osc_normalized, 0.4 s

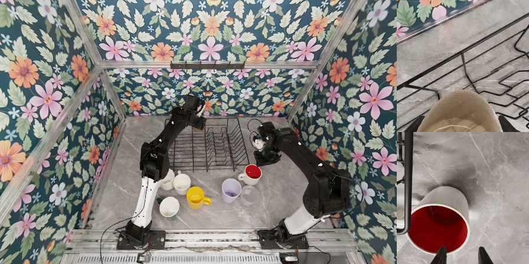R 303 -247 133, 6 2 -100, 23 -97 0, 30. L 552 58 161, 52 -31 -79, -49 -87 2, 68. Camera -122 65 899, 63 -1 -77, 0 -100 0

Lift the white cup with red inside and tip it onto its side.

[0.001, 0.002, 0.002, 0.001, 0.003, 0.001, 0.37, 0.000, -0.001, -0.002, -0.006, -0.002, -0.001, 0.43]
